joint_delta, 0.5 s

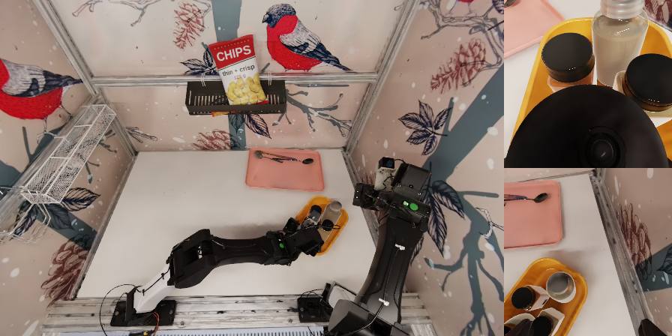R joints -31 63 77 -62 -12 -14, 262 -424 290, 66 -16 -73, -23 -97 0, 74. L joints -74 134 102 -9 -28 -19, 244 -263 84, 64 -50 -58, -65 -76 -6, 86. Camera -124 -55 883, 65 0 -76, -2 -100 -1

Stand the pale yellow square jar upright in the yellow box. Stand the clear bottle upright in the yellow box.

R500500500500500500501 L492326431379511504501
